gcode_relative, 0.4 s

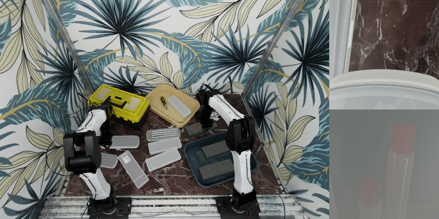R 393 -175 84, -13 6 -99, -93 -35 11, 67. L 303 357 79, -11 11 -99, 99 4 -11, 73. Camera -112 54 883, 63 -1 -78, -1 -100 1

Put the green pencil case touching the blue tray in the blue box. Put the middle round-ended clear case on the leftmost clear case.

T1 G91 G1 X-27.8 Y-9.1 Z44.7 A1.4 B-1.6 C-2.9 S40.9
T2 G91 G1 X-19.6 Y54.5 Z-0.3 A0.0 B-0.9 C-5.0 S46.8
